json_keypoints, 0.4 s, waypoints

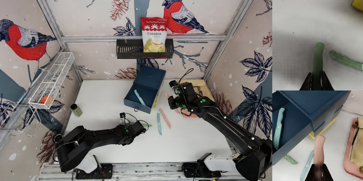R 335 -144 247, 66 24 -71, 35 -94 1, 16. L 242 143 67, 65 19 -73, 26 -97 -2, 16. Camera -125 66 884, 64 0 -77, -1 -100 0
{"right": {"points": [255.4, -172.3, 332.4, 328.3, -126.8, 246.7, 340.8, -160.3, 247.0]}, "left": {"points": [163.8, 119.5, 155.3, 246.7, 125.2, 66.9, 237.3, 160.3, 67.8]}}

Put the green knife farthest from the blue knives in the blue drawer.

{"right": {"points": [270.2, -126.9, 368.2, 346.2, -86.3, 284.1, 353.4, -105.0, 284.0]}, "left": {"points": [164.7, 133.7, 178.5, 248.1, 129.5, 91.8, 246.9, 149.5, 92.0]}}
